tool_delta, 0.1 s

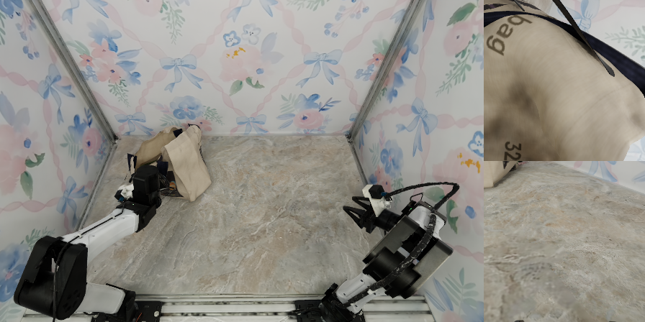R 360 729 408, -64 35 69, 73 0 68, 49. L -329 705 534, -35 31 89, -35 -92 18, 8. Camera 889, 0 78 63, 100 0 0

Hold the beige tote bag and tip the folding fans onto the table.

R500500500500500500499 L502498497504500507492
